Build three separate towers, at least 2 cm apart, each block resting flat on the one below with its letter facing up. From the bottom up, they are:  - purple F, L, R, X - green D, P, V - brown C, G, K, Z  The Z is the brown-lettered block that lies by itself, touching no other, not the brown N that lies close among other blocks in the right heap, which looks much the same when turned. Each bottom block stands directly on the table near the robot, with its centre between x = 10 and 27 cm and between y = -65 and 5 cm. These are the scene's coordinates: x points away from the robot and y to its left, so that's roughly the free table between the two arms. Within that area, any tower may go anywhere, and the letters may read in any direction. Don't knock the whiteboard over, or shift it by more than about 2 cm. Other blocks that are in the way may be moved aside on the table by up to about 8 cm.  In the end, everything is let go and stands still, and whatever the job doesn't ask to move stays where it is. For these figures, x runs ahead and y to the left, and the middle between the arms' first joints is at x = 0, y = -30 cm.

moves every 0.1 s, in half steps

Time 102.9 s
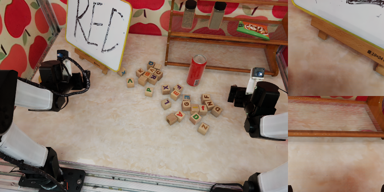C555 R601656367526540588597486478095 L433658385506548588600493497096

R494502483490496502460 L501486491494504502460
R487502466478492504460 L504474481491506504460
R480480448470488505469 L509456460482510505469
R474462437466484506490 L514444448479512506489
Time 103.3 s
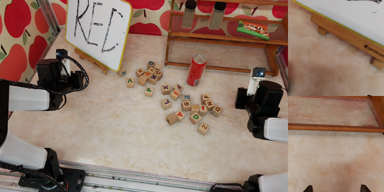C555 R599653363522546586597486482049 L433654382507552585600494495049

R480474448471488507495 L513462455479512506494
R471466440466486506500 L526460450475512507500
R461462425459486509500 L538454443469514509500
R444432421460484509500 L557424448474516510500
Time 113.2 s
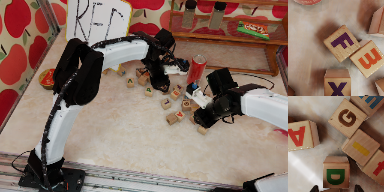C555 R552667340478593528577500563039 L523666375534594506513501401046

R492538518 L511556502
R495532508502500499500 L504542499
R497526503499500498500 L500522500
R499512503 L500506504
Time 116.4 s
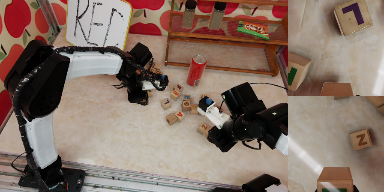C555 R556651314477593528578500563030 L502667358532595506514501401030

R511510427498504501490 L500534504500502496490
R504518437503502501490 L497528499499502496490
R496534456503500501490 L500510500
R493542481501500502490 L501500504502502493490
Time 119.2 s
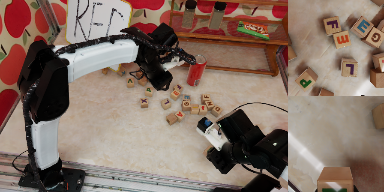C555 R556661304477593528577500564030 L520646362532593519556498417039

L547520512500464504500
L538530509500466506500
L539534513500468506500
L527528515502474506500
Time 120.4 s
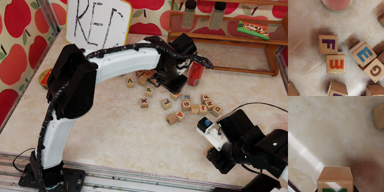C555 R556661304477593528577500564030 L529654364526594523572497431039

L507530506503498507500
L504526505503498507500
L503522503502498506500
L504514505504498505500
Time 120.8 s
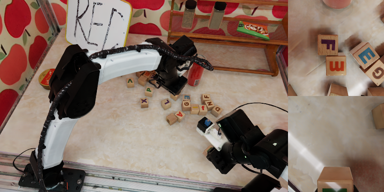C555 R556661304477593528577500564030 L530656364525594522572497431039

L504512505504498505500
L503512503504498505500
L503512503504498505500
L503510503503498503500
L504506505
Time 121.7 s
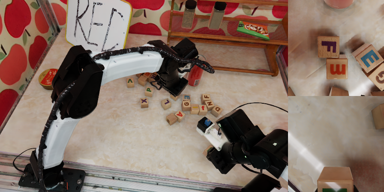C555 R556660304477593528577500564030 L530658364523594524572500431039

hold
hold
L507514506502500499500
L512528510503498497500
L511540511502498499500
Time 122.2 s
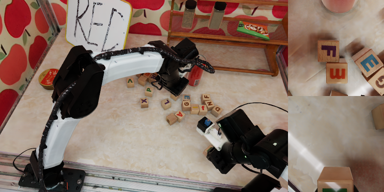C555 R556660304477593528577500564030 L531659365524594526573500431039

L504550505499500503500
L497542499
L493530494496500506500
L492520495
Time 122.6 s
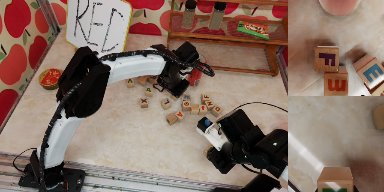C555 R556660304477593528577500564030 L532662366524594526573500432039

L491518493
L492516495
L492516495
L492514495
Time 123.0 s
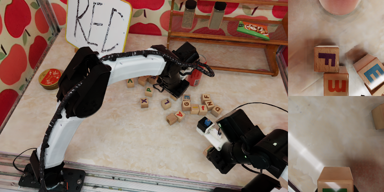C555 R556660304477593528577500564030 L532663366524594526573500432039

L492512495
L497518499498500501500
L503526503
L507534508
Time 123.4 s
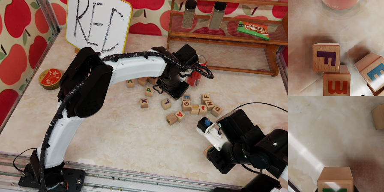C555 R556660304477593528577500564030 L532666366522594524573500432039

L512536510
L512528508
L509518507
L508508503
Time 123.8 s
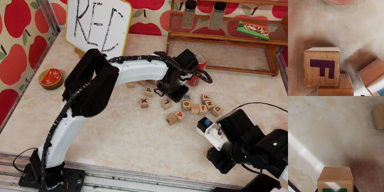C555 R556660304477593528577500564030 L533671366522595524573501432039

L508502503
L506500504
L505500502
L505500502
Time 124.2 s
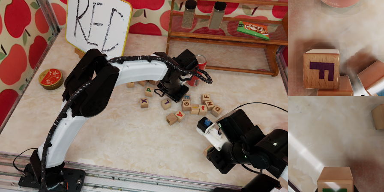C555 R556660304477593528577500564030 L533671367522594525573500432039

L504500500
L503500501500502500479
L502500499500502500479
L502500499500502500488
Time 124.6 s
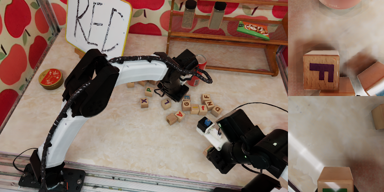C555 R556660304477593528577500564030 L533671367523594525573500432030

L502500499500502500489
L502500499500502500489
L500470504503502497490
L498442507505502492490
L489440515505502492490
L480440520505502492490
L468442527506502493490
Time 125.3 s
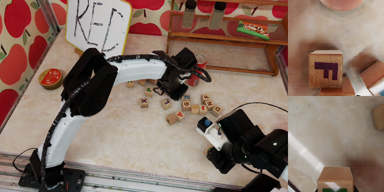C555 R556660304477593528577500564029 L532670368523594525572500431030

L459446528506502493490
L461452528506502493490
L465456526506500493490
L474484521502500495490
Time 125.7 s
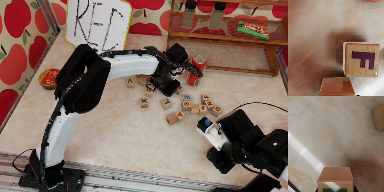C555 R556660304477593528577500564029 L525670372522594525573502431030

L477512513499500498490
L486506508
L494496507
L492496501
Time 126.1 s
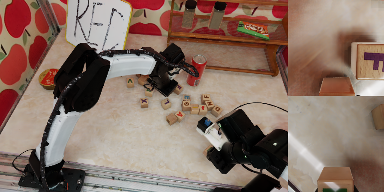C555 R556660304477593528577500564029 L524671373523594525573501431030

L491496499
L491496499
L489496500
L491496499498498501514
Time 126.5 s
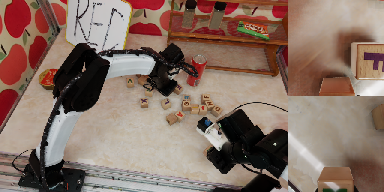C555 R556660304477593528577500564029 L524671373524594525572500431031

L491496499499500503509
L493496498499498503506
L501490502
L508488503
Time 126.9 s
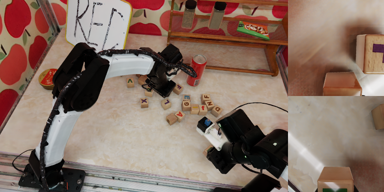C555 R556660304477593528577500564029 L522672372522595523573500431039

L508488503
L508486505
L512452508506500493500
L515416511511500489500
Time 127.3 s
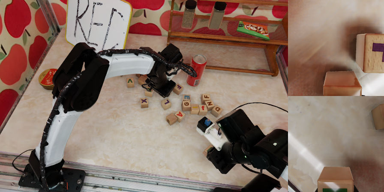C555 R556660304477593528577500564029 L522671372522595523573500431039

L519394516514500486500
L522386517516500485500
L525386516524498478506
L526394512530498472506
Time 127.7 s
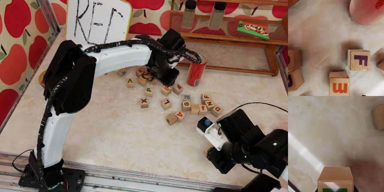C555 R556660304477593528577500564029 L525655375530590531573500432043

L536420487536498465500
L551438470540498459500
L557484474532500466500
L552510495524500474500
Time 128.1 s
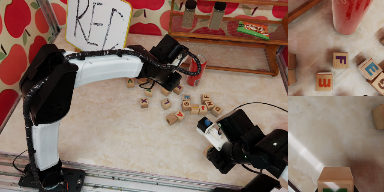C555 R556660304477593528577500564029 L529650368542581542571500430044

L541522517516498481500
L524526523512496487500
L520532518509496490500
L516542513507496495500
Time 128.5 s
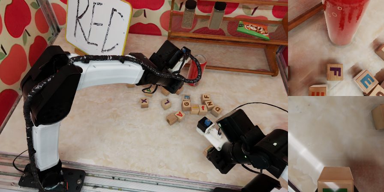C555 R556660304477593528577500564029 L532651370546575547571500430044

L509546507502498499500
L508542503
L505538502498498501500
L504540500497498503500
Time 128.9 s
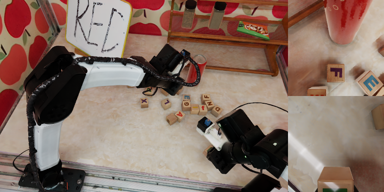C555 R556660304477593528577500564029 L532654370546575547571500430044

L504542499495500504500
L504536499
L504530500
L504526500
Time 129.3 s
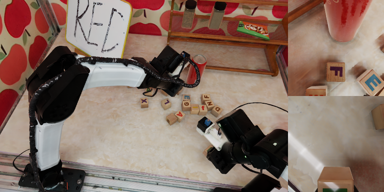C555 R556660304477593528577500564029 L532656370545576546571500430044

L504526500
L504526500
L504526500
L504520500
L504510500
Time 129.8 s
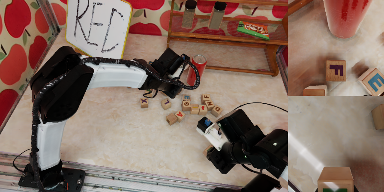C555 R556660304477593528577500564029 L532659370544578545571500430044

L504500500
L504498500
hold
hold
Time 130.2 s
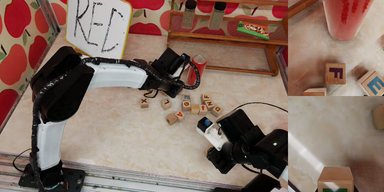C555 R556660304477593528577500564029 L532659370545577546572500430044

L499502496
L499504496
L499502496
hold
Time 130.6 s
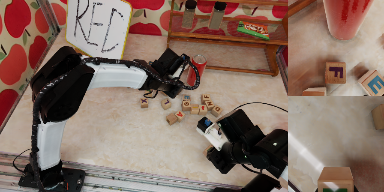C555 R556660304477593528577500564029 L532659370545577546572500430044

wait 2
L505510509
L513522518502502499500
L517530521
L517528523502500499500
L516504524
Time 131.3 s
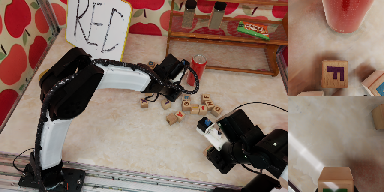C555 R556660304477593528577500564029 L533666371543579544572500430044

L515484522507500495500
L509484518
L508486516
L508484516
L508484516
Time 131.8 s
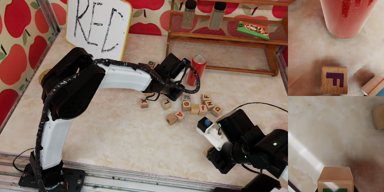C555 R556660304477593528577500564029 L534665372544578545572500430044

R489514517503500503490 L505488513
R476528533508498505490 L502494510
R477542535506500504490 L508512514
R484556525 L519524521
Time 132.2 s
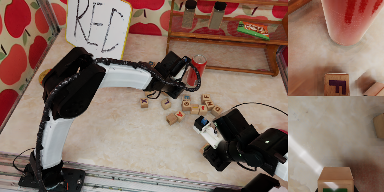C555 R554664307477593528577500564029 L535665374544577546572500430044

R493548511500500500490 L521532522
R500540500498500501490 L517534517
R500524500 L510520509
R500516500 L506508504
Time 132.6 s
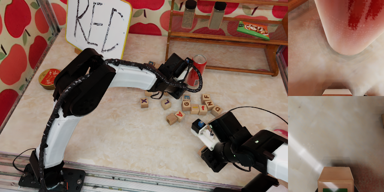C555 R554669307478594527577500564029 L538670377544577547572501430044

R500512500 L500504500
R502512499
R504512499 L499504498
R503514497 L499504498
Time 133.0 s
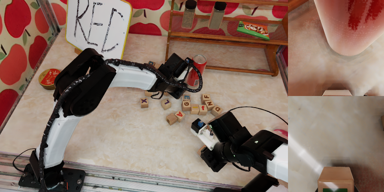C555 R554669307477594527577500564029 L538670377544577547572501430044

R503516497 L499504498498500501474
R502516499 L499504498498500501474
R500510500500500500517 L499472498499500498485
R499504503502500499517 L497442497501500497489
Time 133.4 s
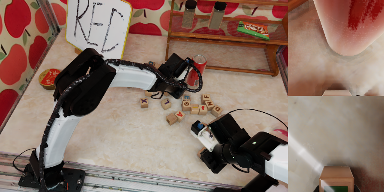C555 R554672307478594527577500564039 L538670377544577546572501430030

R499502503502500499513 L497440497503500497489
R500486500 L497418497503500497489
R500470500501500502500 L499396496504502494490
R500448496500498500500 L482380487507504491490
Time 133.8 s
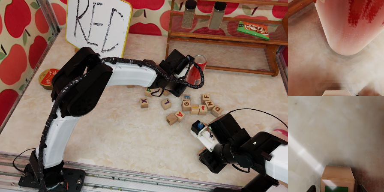C555 R554670307478594527577500564045 L538664376544577545571501430030

R499430496501494502500 L465374475509506490490
R492428507500488500500 L438402461508506493490
R488436513499482498500 L421438451505506496490
R482442520497480499500 L417470446
